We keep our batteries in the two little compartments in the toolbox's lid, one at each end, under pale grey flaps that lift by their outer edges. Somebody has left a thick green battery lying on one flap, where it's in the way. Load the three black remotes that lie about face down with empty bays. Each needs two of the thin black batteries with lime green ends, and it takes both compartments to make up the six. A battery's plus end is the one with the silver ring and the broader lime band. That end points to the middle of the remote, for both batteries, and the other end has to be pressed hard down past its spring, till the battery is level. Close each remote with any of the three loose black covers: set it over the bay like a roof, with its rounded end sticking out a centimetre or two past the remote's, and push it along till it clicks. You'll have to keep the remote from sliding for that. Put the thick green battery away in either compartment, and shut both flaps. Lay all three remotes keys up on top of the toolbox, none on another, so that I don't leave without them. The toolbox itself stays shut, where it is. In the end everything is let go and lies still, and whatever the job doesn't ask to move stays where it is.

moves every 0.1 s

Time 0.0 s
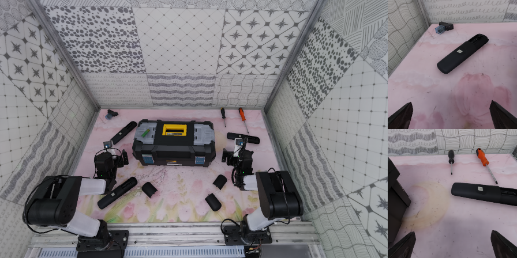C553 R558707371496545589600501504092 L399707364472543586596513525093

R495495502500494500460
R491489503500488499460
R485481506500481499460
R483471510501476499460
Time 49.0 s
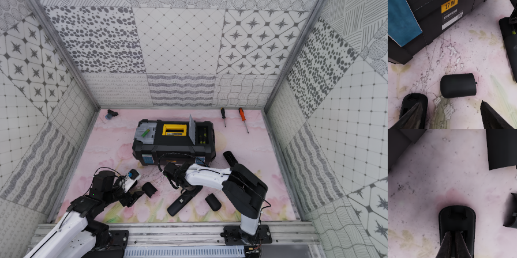C553 R506718323519596520571501430003 L442704317549571550570501429069

R501529485490500498500
R500518490494500498500
R499507495497499498500
R499493498499499498500
R499480502501499498500
R499472501
R498465501
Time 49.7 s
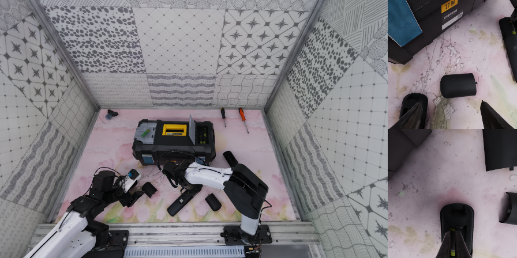C553 R506714323519596520571500430003 L442704317549571550570501429069

R500473500
R502484499
R503493498
R501496499
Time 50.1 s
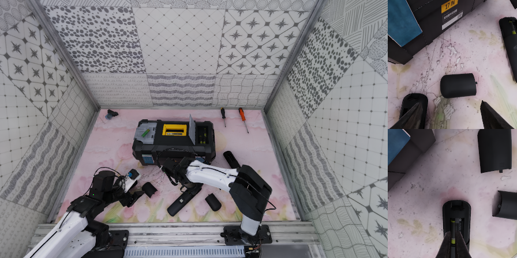C553 R506710323519596520571500430003 L442704317549571550570501429069

R499496500
R499496501
R498496501
R498498501
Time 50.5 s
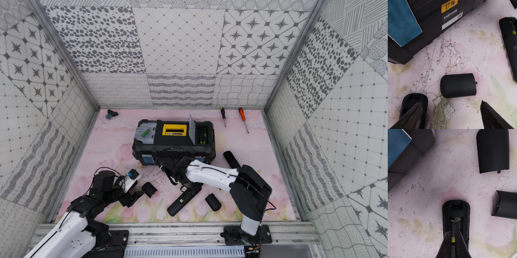C553 R506709323520596520571500430003 L442704317549571550570501429069

hold
hold
hold
hold
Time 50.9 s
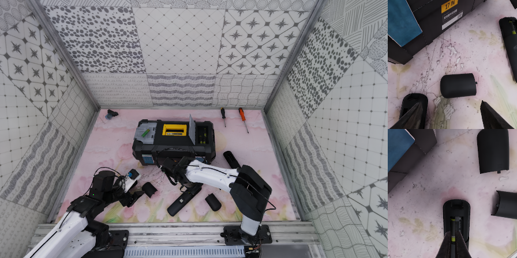C553 R506709323520596521572500430003 L442704317549571550570501429069

hold
R501488499505498500512
R503476497509495500512
R507471493515491500506
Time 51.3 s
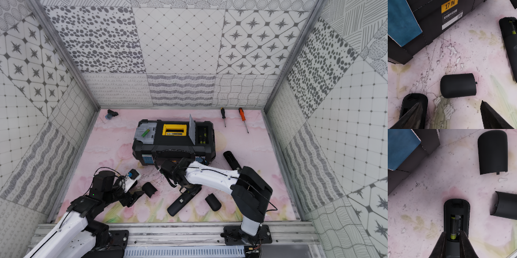C553 R505706322519595526574503433014 L442704317549571550570501429069

R513471491519489501500
R523469503515486501500
R526466519510484502500
R523458537503482503500
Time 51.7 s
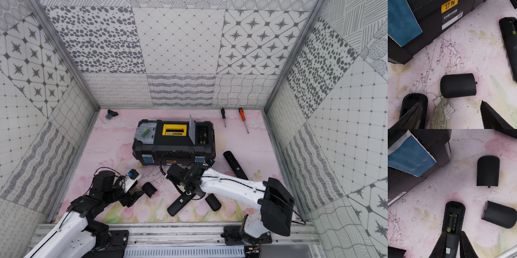C553 R511694323512591540582514445014 L442704317549571550570501429069

R522455544496480503500
R515454546490477502500
R509455544486474503500
R505464543484471502500
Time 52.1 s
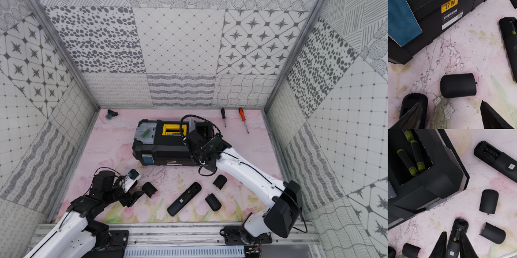C553 R518677341503592538589515456014 L442704317549571550570501429069

R502473543483469501500
R496485539485470500500
R491492535489472501500
R489497530491474501500
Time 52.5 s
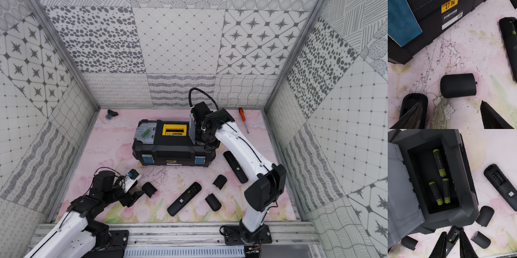C553 R518670357498596527597508477014 L442704317549571550570501429069

R491500518493481502500
R492502518495483502500
R493505517496485502500
R491505521498486502500
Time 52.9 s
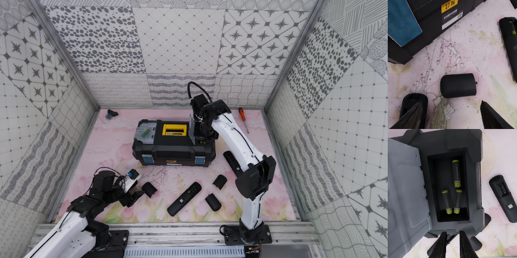C553 R516670363496597522600506492014 L442704317549571550570501429069

R492507521498488503500
R493506517499490503500
R494506513499491503500
R495507510499492503500
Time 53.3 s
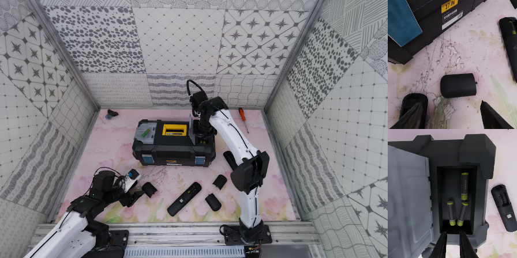C553 R514672368495598520600505502014 L442704317549571550570501429069

R495509509499493504500
R495510510500494504500
R495510511500494504500
R494512511500494504500
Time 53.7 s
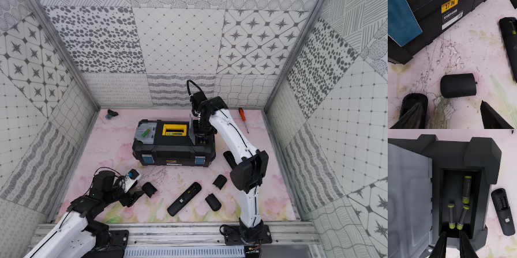C553 R514673369495598520600504508014 L442704317549571550570501429069

R494512509499496504500
R495510508500498504500
R496509507500499504500
R496507507500499504500
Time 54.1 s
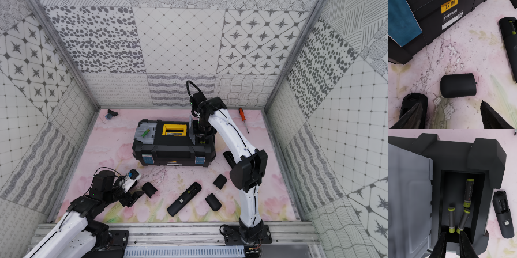C553 R514674369495598519599503510014 L442704317549571550570501429069

R496506506500499504500
R496505506500500504500
R496505505500500504500
R497504504
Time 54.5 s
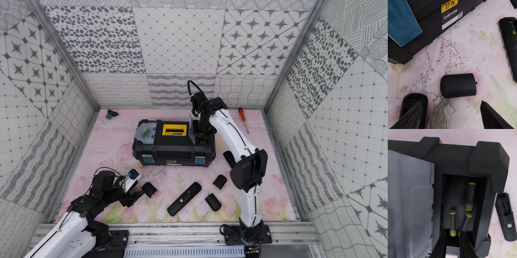C553 R514675371492598520599506510014 L442704317549571550570501429069

R498503502
R499501501
hold
hold
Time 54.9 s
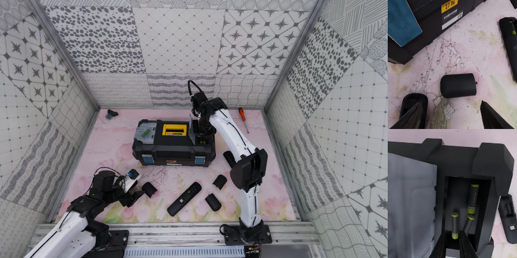C553 R513676371490598520599508510014 L442704317549571550570501429069

hold
R501507501499500501500
R501511503499499503500
R501513503499499504500
R499508504501499503500
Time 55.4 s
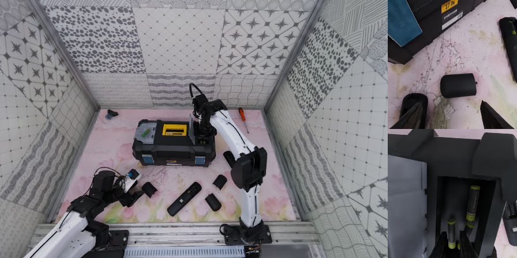C553 R514681371489598516599509510014 L442704317549571550570501429069

R497503503503499503500
R496500502503499502500
R497500501503500502500
R498497501504500502500
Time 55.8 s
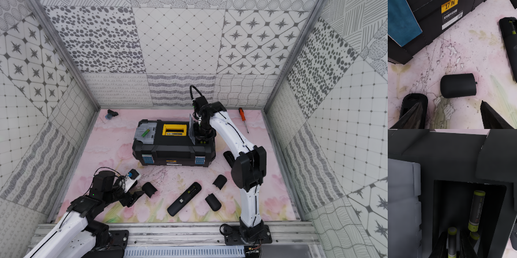C553 R514684372488598516599510510014 L442704317549571550570501429069

R498499501504500502500
R498499501
R498499501
R498499501
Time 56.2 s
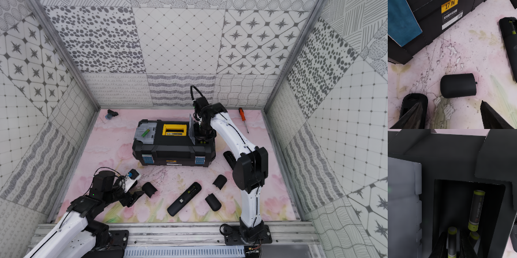C553 R514684372488598518599511510014 L442704317549571550570501429069

R498499501
R498499501
R498499501
R499499501500500500485
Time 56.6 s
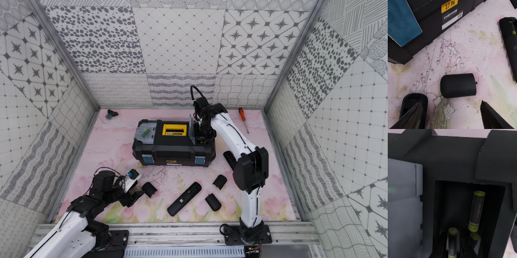C553 R514684372487597519599511511012 L442704317549571550570501429069

R500499500500500500485
R500499499499500500491
R500500498499500500491
R501499498499500499491
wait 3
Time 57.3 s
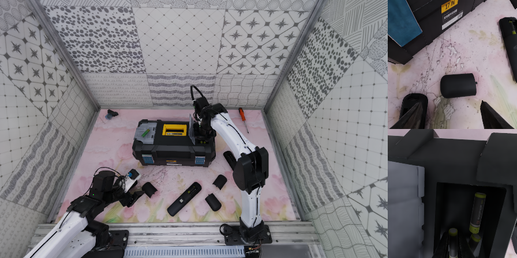C553 R513684372487597519599511511009 L442704317549571550570501429069

hold
hold
hold
R499499502
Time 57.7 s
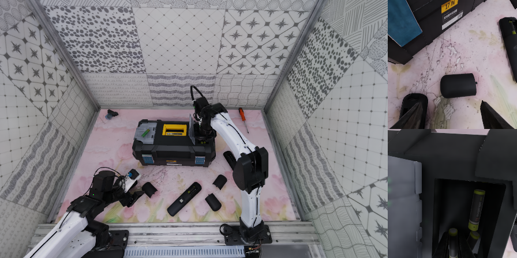C553 R514684372487598518599511510009 L442704317549571550570501429070

R499499502
R499499502
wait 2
R500492502
R500483503
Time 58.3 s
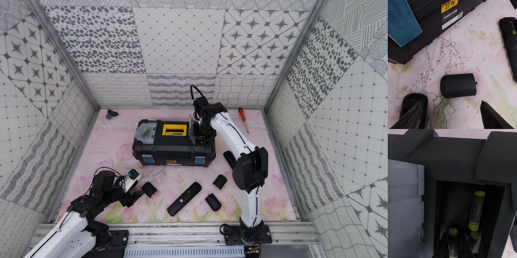C553 R513682372487597519599511511009 L442704317549571550570501429070

R501477503
R503476500
R504474486498505499491
R504472474498511498491
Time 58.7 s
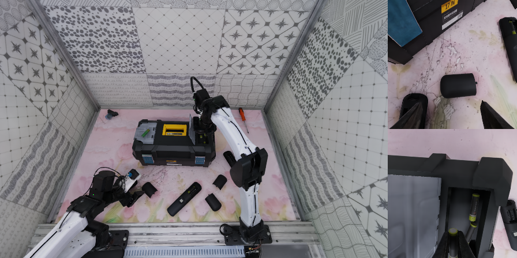C553 R513674374486597521599512509009 L442704317549571550570501429070

R505480460499515498491
R505482451501516498491
R506483447504516498491
R505488453506517499491
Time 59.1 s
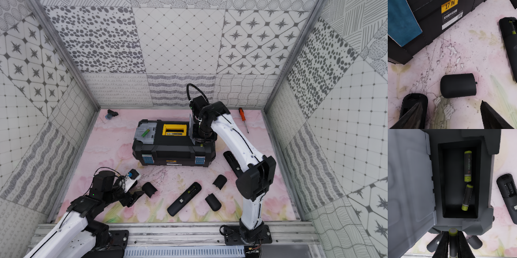C553 R513671358492598520599509496009 L442704317549571550570501429070

R503498459507518499491
R502506461506518498491
R499514466506519497491
R497518470507520497491
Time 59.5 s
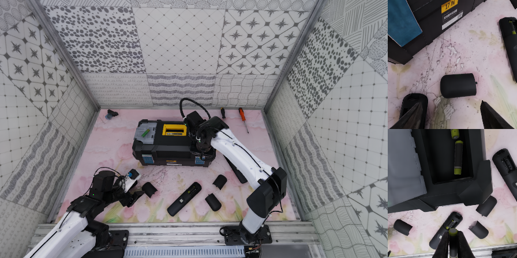C553 R513675344498597522598506482009 L442704317549571550570501429070

R496522473507520497491
R496525476507520497491
R496526478508521497491
R497527479508521497491
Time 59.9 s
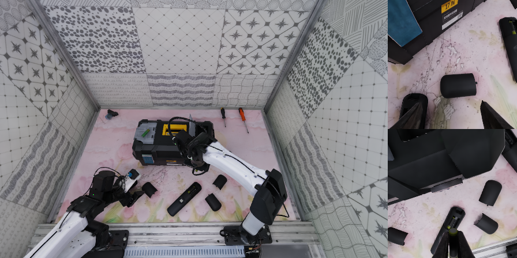C553 R509685334507597524594501467009 L442704317549571550570501429070

R498527478509522497491
R499528478509522496491
R500527480509521496491
R502529482508520496491
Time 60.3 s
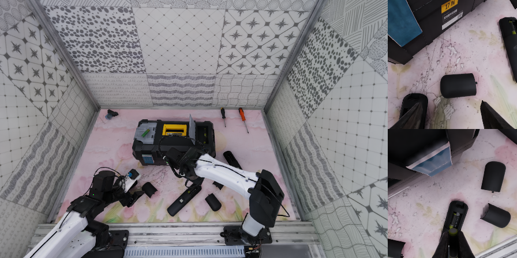C553 R507694326513595527587501452009 L442704317549571550570501429070

R504531485507519495491
R506529487506517495491
R505524490506515495491
R507515494505511496491
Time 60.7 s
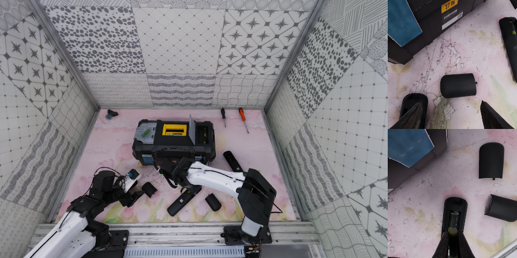C553 R505703322520594527579500439009 L442704317549571550570501429070

R508513496505509496491
R510513497504507496491
R510514497503505495491
R510513497503504494491
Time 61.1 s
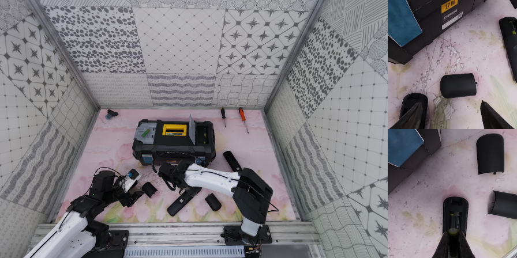C553 R505706321522594527575502433009 L442704317549571550570501429070

R510512497503504495491
R510511497503503495491
R511511496502503494491
R510510497502502494491
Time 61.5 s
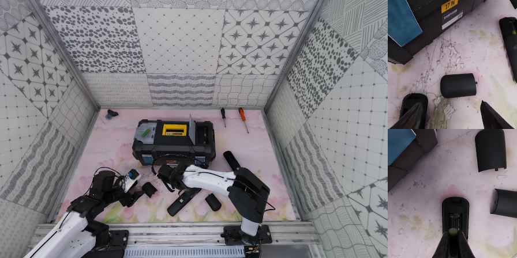C553 R505709321523593527572502431009 L442704317549571550570501429070

R510507497502502494491
R511504497502501495491
R512502497502500495491
R512502497502500495491
